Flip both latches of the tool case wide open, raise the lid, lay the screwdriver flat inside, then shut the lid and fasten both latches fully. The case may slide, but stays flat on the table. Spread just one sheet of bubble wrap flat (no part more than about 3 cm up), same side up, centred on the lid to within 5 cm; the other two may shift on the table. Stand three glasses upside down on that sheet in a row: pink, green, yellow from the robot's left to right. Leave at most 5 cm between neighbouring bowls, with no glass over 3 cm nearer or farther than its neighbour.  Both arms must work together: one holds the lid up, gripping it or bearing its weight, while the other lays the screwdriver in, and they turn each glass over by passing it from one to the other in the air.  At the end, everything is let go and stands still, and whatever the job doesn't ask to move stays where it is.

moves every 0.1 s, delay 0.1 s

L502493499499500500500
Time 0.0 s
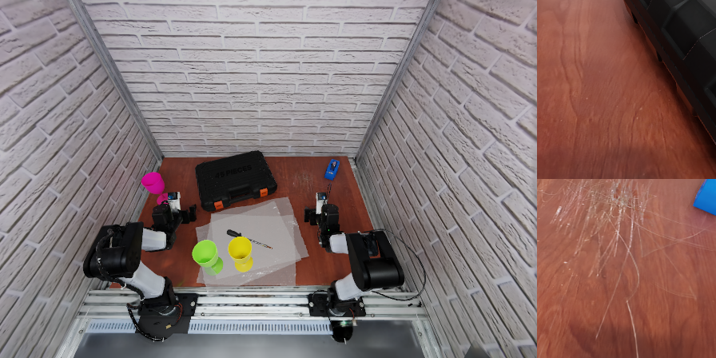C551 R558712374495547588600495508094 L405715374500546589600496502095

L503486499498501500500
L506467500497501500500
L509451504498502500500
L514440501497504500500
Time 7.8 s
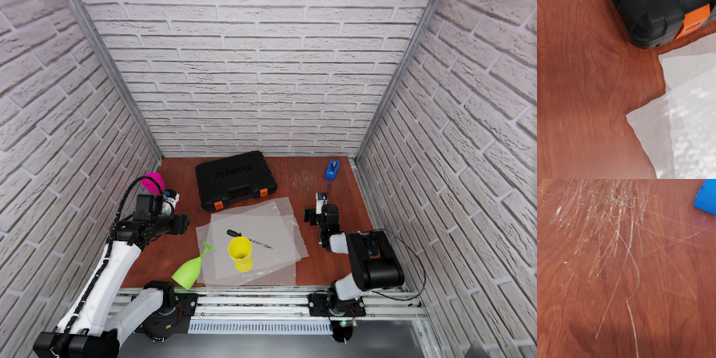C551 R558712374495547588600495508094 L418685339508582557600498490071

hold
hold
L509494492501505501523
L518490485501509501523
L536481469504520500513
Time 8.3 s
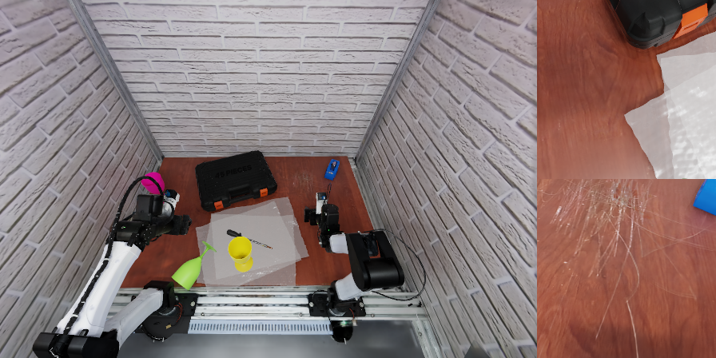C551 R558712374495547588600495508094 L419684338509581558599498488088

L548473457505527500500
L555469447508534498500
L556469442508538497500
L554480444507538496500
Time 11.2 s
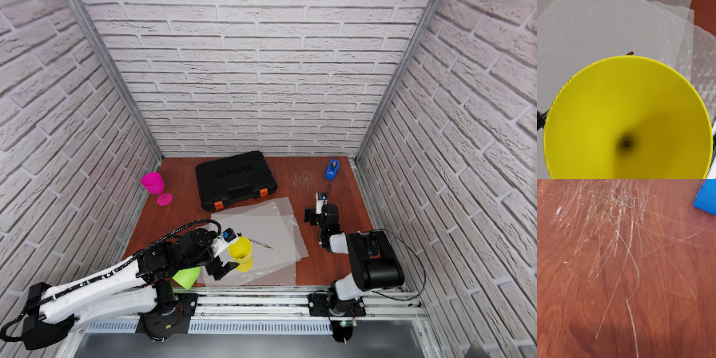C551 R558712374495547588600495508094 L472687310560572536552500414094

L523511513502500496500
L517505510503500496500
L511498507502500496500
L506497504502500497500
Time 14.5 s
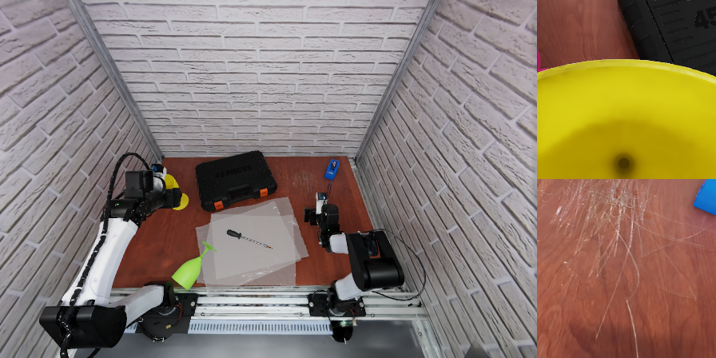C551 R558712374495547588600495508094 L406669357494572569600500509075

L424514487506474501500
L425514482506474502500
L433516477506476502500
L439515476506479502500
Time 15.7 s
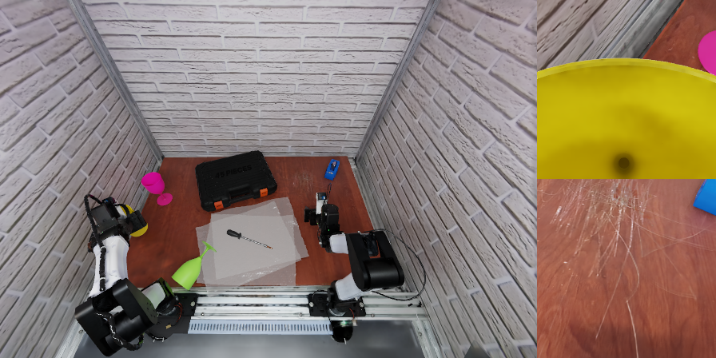C551 R558712374495547588600495508094 L365693340459572556581500559075

L496501506504501503500
L496500505503500502500
L497497505503500502500
L496495505503500502500
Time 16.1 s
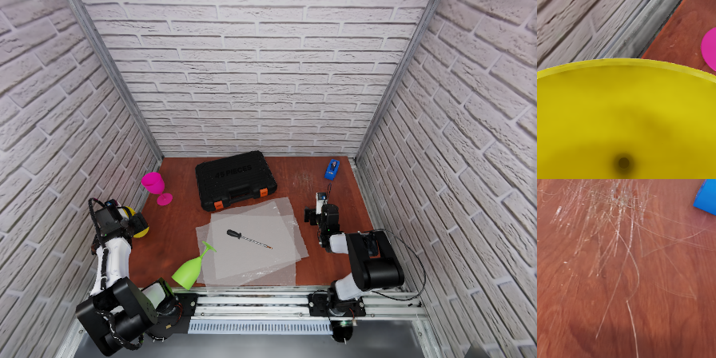C551 R558712374495547588600495508094 L365696340459571557581500559075

L497496504
L497496504
L497496504
L497495504
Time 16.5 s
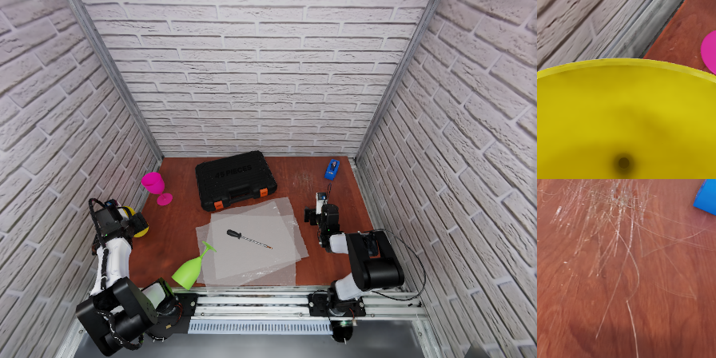C551 R558712374495547588600495508094 L365696341458570557581500559075

L498496503
L498497502
L499498502
L499498501
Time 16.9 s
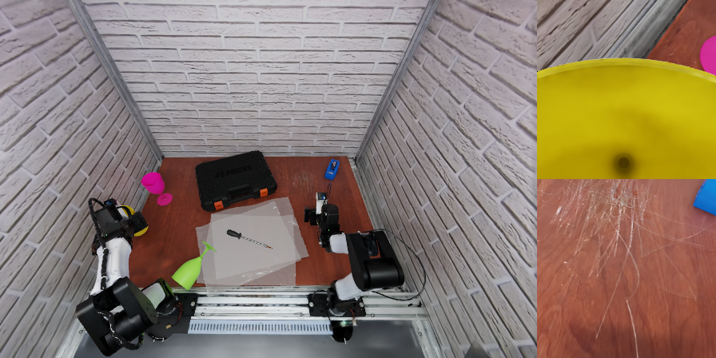C551 R558712374495547588600495508094 L364695341458569558581500559075

hold
L500498501
L500498501
hold
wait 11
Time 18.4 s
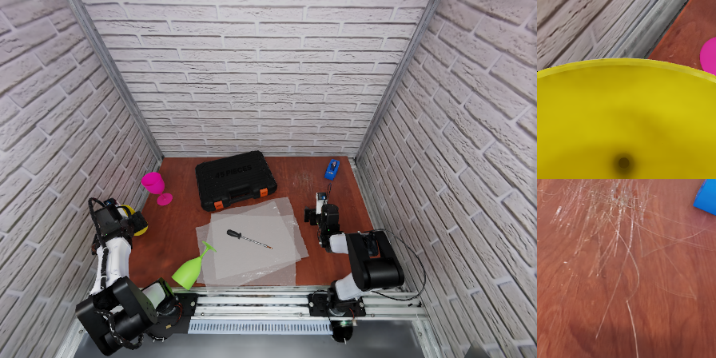C551 R558712374495547588600495508094 L364695342457569558581500559075

hold
hold
R489502500497500506466 L500500499500500500520
R479504500494500511466 L500500499500500499520
R452503500488499520481 L502499497499500499511
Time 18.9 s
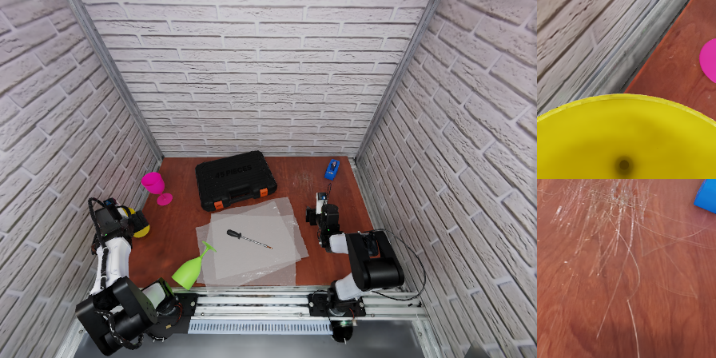C551 R557713373494548587600497508070 L364694342457569559581500559089

R431499501484499527500 L504499494
R417496496480499530500 L511492484
R415497488476501531500 L518485475498501498500
R418501476472502528500 L524477467497500498500
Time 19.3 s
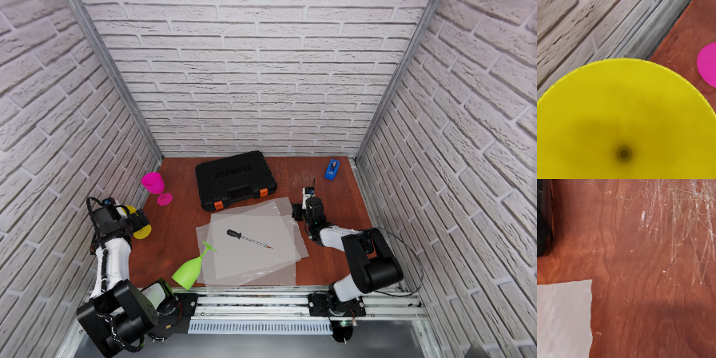C551 R534709375476554581597522513061 L365691341457567560581500559094

R420503468469503526500 L527475463496500497500
R423502460467504522500 L525484465494501495500
R426500455466505520500 L522492468493500494500
R430498448466506516500 L516505478492501494500
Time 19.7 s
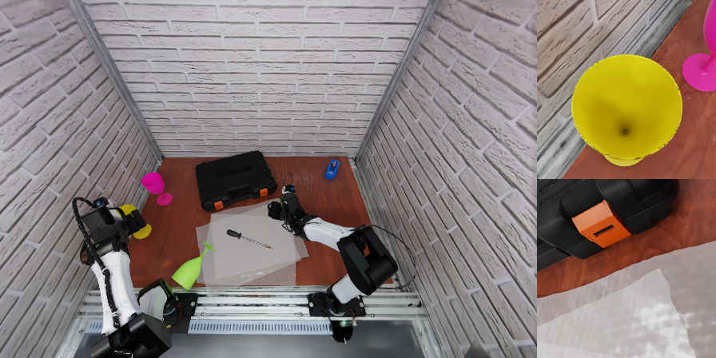C551 R506705367459563566587549507061 L370677333454563563581500559094

R434498443466507513500 L512512486493501495500
R439499437465508509500 L508514491494501496500
R443498434465508507500 L506512493495501497500
R448499431466509504500 L505511494495501497500
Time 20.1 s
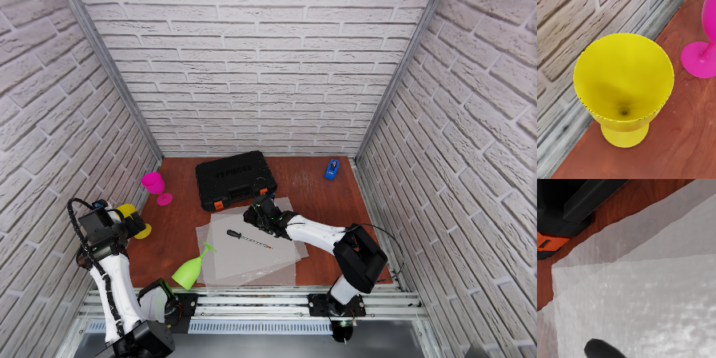C551 R480700350448572546577562490061 L372677330456566561581499559094

R451499429468509501500 L504510495496501497500
R455503432471509498500 L504509495496501498500
R458505437473508496500 L503508496497501498500
R464511451478507495500 L502506497
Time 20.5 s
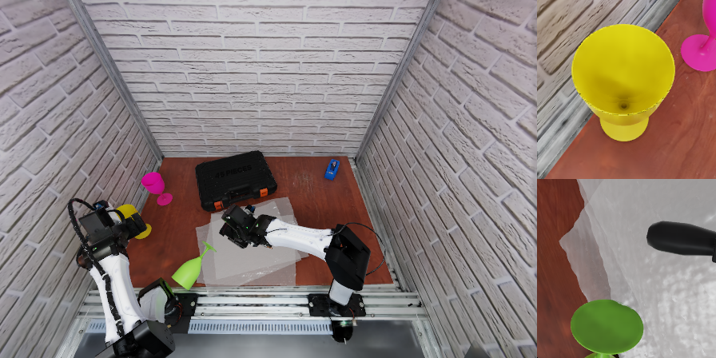C551 R460697328445579526573561470061 L373678329457568560581499559094

R468514461483506495500 L502505498
R478513475489505496500 L501503499
R485509483493503497500 L500503500
R493504491496502497500 L500502500
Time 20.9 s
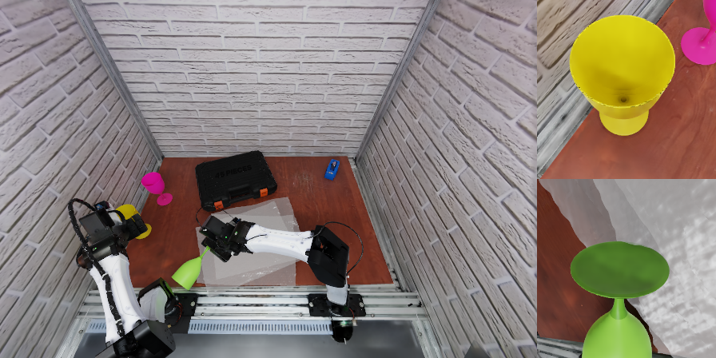C551 R449699317447583516573555459061 L374679328458569559581499558094

R497501495497501498500 L500502500
R500502495498500497500 L500502500
R502505495498499497500 L500502500
R502505495499499497500 L500502500
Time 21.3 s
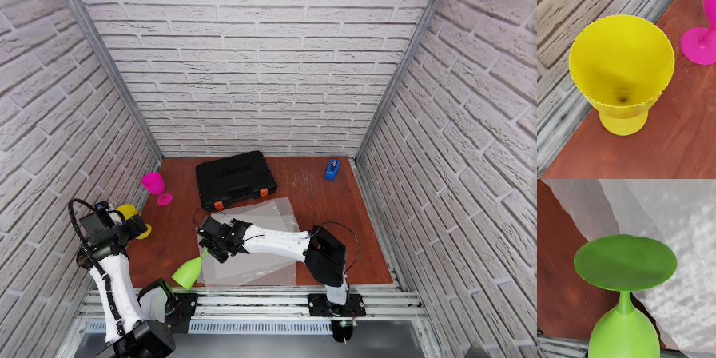C551 R447699316447583516572554456061 L374679328458569559581499558094

R501504495499499497500
R501504496499499497500
R501503497
R501502498
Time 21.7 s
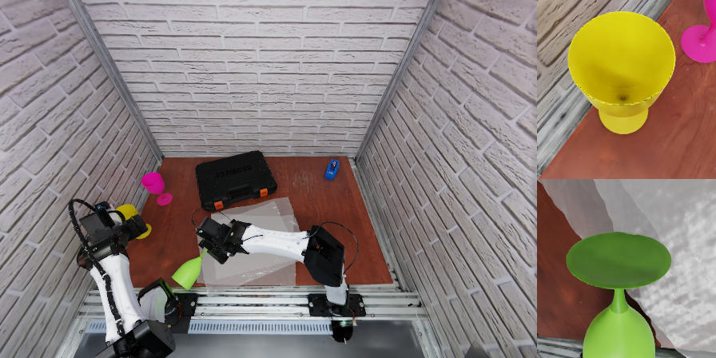C551 R447699316448584515573552456061 L374679328458569559581499558094

hold
hold
hold
hold
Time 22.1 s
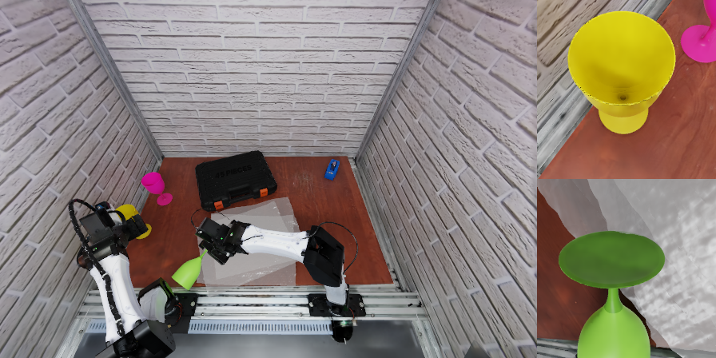C551 R448700315449585514574551456061 L374679328458569559581499558094

hold
R497504502501502499489
R494509503502503498489
R487516504504505497494
R482520506506507497500
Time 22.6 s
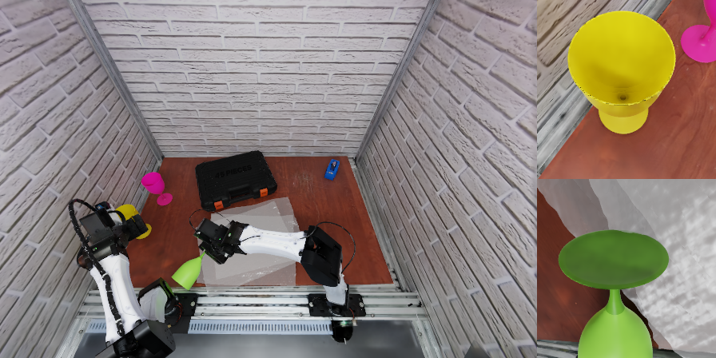C551 R447701315449585514574551456051 L374679328458569559581499558094

R479521508506507498500
R478520510506507499500
R480519513505505501500
R482520515504504502500
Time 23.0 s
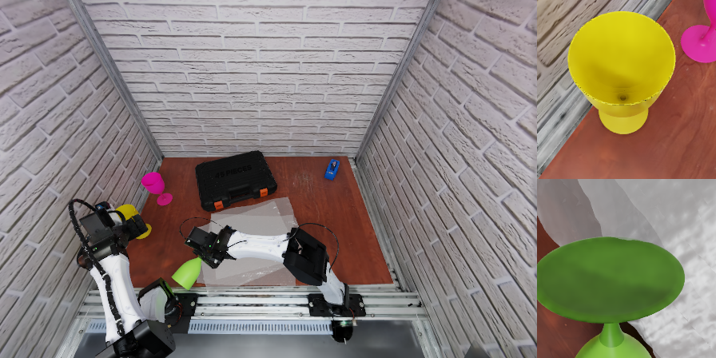C551 R440710315454587518575549455051 L374679328458569559581499558094

R484520515503503502500
R484521515503503502500
R487514514503503502500
R490508514503503502500
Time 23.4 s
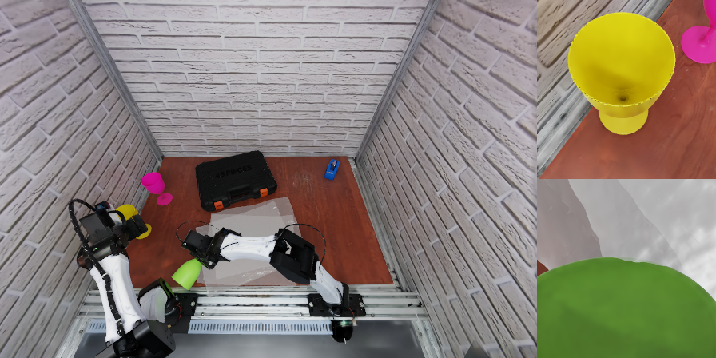C551 R435718316454587519574549455051 L374679328458569559581499558094

R494501513503503502500
R496497512503503503500
R499497511503503502500
R501499511503503501500
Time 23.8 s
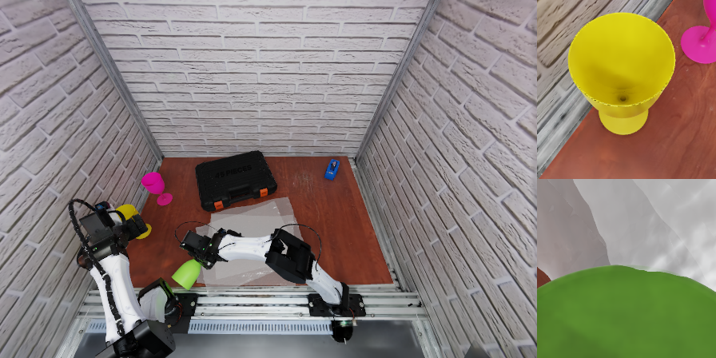C551 R433719317453586520574550455051 L374679328458569559581499558094

R502499510502503500500
R502499510502503500500
R502500508
R501500506
